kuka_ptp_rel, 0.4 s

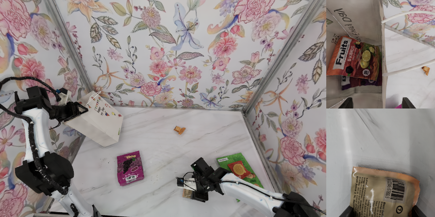R joints 39 81 39 -36 -12 -45, 171 -119 18, 1 30 -95, 100 -9 -1, 59. L joints 32 114 126 -74 39 7, 432 457 287, 65 -33 -69, 8 -87 49, 57. Camera -44 23 834, 69 3 -72, 5 -100 0

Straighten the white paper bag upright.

R: GRIP(56.5)
L: PTP_REL {A1 -0.76, A2 -0.39, A3 -2.55, A4 2.79, A5 -0.37, A6 -0.81}
L: GRIP(55.9)
